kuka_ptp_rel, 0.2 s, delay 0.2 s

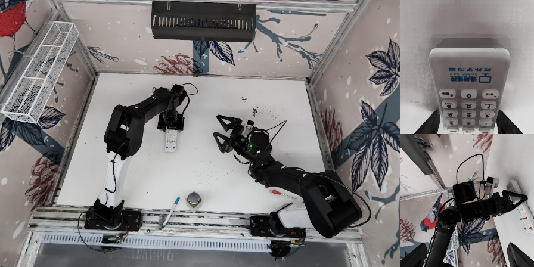R joints 29 79 23 51 -16 99, 316 -70 202, 68 72 -9, -19 6 -98, 89. L joints -24 132 103 -59 0 -25, 405 127 15, 1 2 -100, 1 -100 -2, 64. Camera -134 -8 945, 49 0 -87, 4 -100 2

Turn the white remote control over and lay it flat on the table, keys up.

R: PTP_REL {A1 -0.19, A2 -0.05, A3 -0.04, A4 -0.02, A5 -0.19, A6 -0.02}
R: GRIP(88.2)
L: PTP_REL {A1 -0.09, A2 -0.37, A3 3.75, A4 -4.12, A5 -0.01, A6 -0.09}
L: GRIP(66.1)
